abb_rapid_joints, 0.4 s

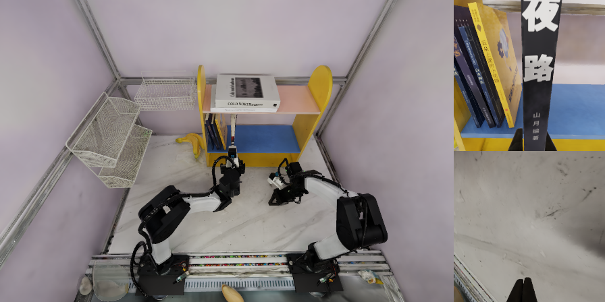R joints 9 89 51 -48 -35 -8, 236 -161 68, -5 57 -82, 31 -77 -56, 0. L joints -50 104 55 52 -50 2, 394 18 244, 100 -2 4, -2 -100 2, 10. Camera -117 50 893, 63 -1 -78, -1 -100 0
T_ROB_R: MoveAbsJ [9.4,88.9,50.8,-48.4,-35.1,-8.4], vmax, fine, tool0;
T_ROB_R: g_MoveTo 0.0;
T_ROB_L: MoveAbsJ [-50.5,103.8,55.0,52.3,-50.1,2.2], vmax, fine, tool0;
T_ROB_L: g_MoveTo 10.1;

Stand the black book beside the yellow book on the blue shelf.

T_ROB_L: MoveAbsJ [-41.8,113.8,67.7,47.9,-40.5,0.5], vmax, fine, tool0;
T_ROB_L: g_MoveTo 0.0;
